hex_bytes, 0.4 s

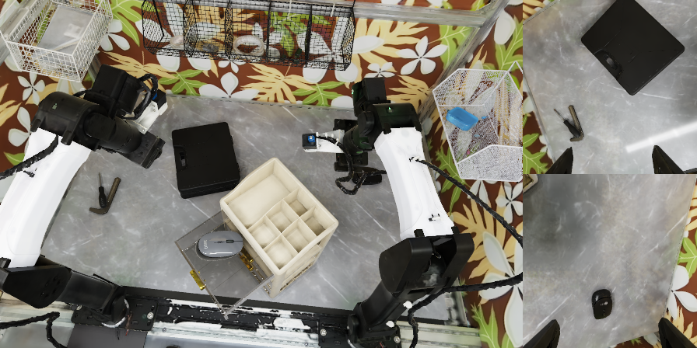R 207 649 460, -14 92 37, 1 -37 93, 77. L -241 582 419, 5 89 45, 86 18 -47, 66. Camera 887, 2 86 52, 100 -3 0

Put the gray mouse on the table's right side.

B6E7E756A7858956DB2EE8008008008008008004DE
